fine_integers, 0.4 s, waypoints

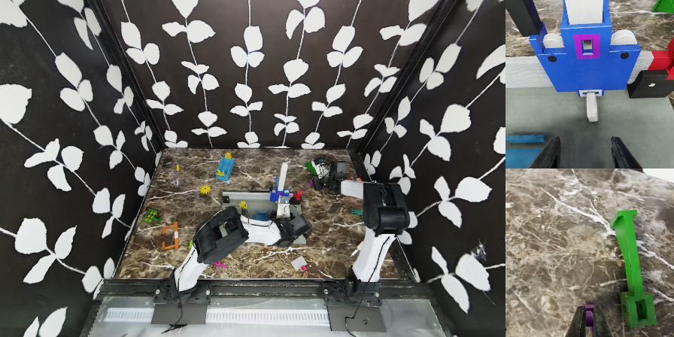R 493 -251 49, 65 30 -70, 42 -91 0, 5. L 301 -64 60, 83 -1 -55, -2 -100 -2, 43. Camera -124 59 883, 63 0 -77, 1 -100 1
49335,-25140,4923,-26912,-5852,-11263,465,30087,-6353,5962,-27594,476,-14842,4295

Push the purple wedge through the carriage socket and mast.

49500,-24901,9195,-26726,-5795,-11496,0,27442,-7075,8337,-27087,2141,-15478,4391
